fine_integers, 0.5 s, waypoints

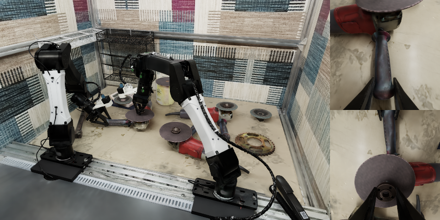R 291 107 112, -3 22 -97, 99 13 0, 39. L 274 278 28, 15 -72 -68, -99 -17 -4, 38. Camera -531 -268 600, 84 26 -48, 29 -96 -1
29078,10711,11173,-19520,-22256,-2225,3939,27378,27846,2836,18964,-16299,8669,3780

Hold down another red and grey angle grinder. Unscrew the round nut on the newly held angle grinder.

29374,10175,12227,-14948,-25252,-2002,0,26709,27400,1442,18881,-16358,8358,1946
